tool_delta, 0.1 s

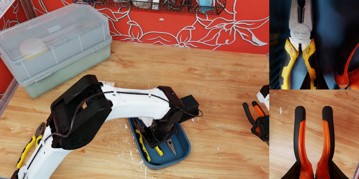R 391 586 322, -7 91 40, 98 -1 20, 46. L 74 706 338, -9 99 8, 85 4 53, 14. Camera 724, 1 78 63, 100 -1 0

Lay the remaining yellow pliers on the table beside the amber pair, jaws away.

R500500500500500500456 L506498454504501500486
